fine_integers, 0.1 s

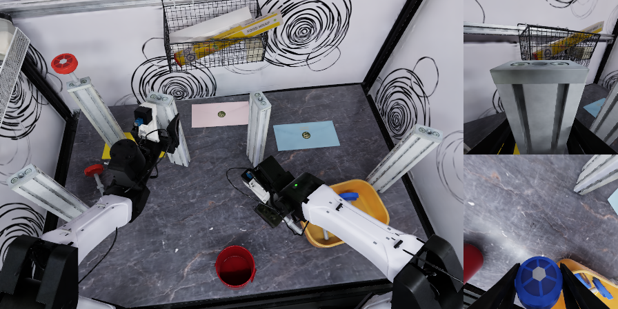R 286 -99 105, 26 9 -96, 71 -69 13, 58. L 479 179 268, 96 -29 2, -29 -96 0, 61. Camera 15 4 865, 50 1 -87, -1 -100 -1
28556,-9909,10521,28385,12228,4328,5771,47873,17926,26848,20490,-3001,20826,6064

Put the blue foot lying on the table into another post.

28517,-9823,10689,28364,12275,4347,3935,47873,17926,26848,20490,-3001,20826,3912
